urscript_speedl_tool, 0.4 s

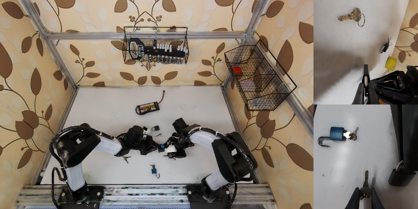R 65 856 339, -45 88 -12, -22 2 98, 15. L 0 848 383, 82 55 14, 53 -83 16, 3. Camera 892, -1 78 63, 100 1 0

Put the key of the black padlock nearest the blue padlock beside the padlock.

speedl(in_tool([0.031, -0.001, 0.030, 0.01, 0.00, 0.00]), a=5) # right
rq_move(255) # right
speedl(in_tool([0.000, -0.002, 0.000, -0.01, 0.00, 0.01]), a=5) # left
rq_move(255) # left
